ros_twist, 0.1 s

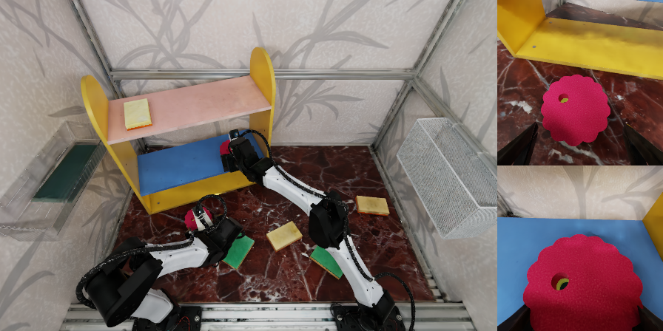R 535 112 164, 79 31 -53, 37 -93 0, 83. L 288 223 66, 74 40 -53, 49 -87 3, 93. Camera -116 60 879, 64 0 -77, 0 -100 0

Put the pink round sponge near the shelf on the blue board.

right_twist: {linear: {x: 0.000, y: 0.000, z: 0.000}, angular: {x: 0.00, y: 0.00, z: 0.00}}
right_gripper: {position: 0.062}
left_twist: {linear: {x: 0.002, y: 0.001, z: 0.003}, angular: {x: -0.02, y: 0.00, z: -0.03}}
left_gripper: {position: 0.094}
